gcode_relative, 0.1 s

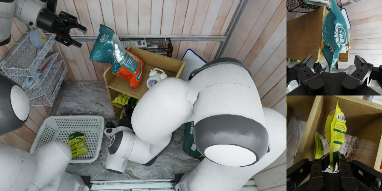R 350 5 234, 99 -16 -6, 10 26 96, 13. L 474 193 542, -2 -84 -55, -18 -53 83, 85. Camera -120 -48 890, 63 -2 -78, -2 -100 0

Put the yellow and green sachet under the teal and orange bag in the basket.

T1 G91 G1 X-9.1 Y2.4 Z0.3 A0.0 B0.0 C0.0 S0.4
